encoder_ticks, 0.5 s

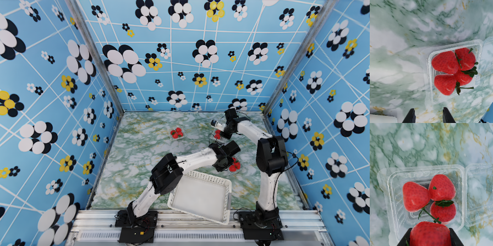R joints 13 121 95 -41 -1 -49, 484 -190 73, 38 9 -92, 83 -48 29, 36. L joints -61 127 107 -46 1 -89, 253 -157 86, 18 -35 -92, 43 -81 40, 30. Camera -108 68 900, 64 0 -77, 1 -100 0
2198,3423,3125,1584,2041,1490,36,1350,3489,3268,1522,2058,1032,30

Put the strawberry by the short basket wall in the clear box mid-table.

2193,3473,3075,1683,2041,1487,26,1350,3489,3268,1522,2058,1032,29
